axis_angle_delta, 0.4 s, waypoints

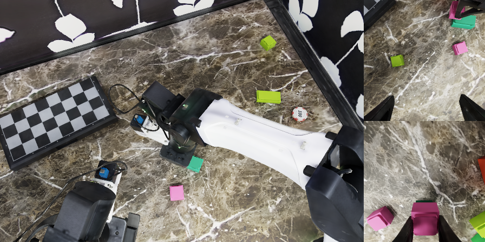R 341 -87 61, 10 11 -99, 73 -68 0, 30. L 240 86 151, 35 -24 -90, -56 -83 0, 86. Camera 132 -15 763, 36 -14 -92, -35 -94 0

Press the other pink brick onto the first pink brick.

right position: -6.9 2.3 0.3; rotation: 0.06 -0.14 0.99 28.7; gripper: 0.0
left rotation: -0.22 -0.03 0.98 0.1; gripper: 8.7
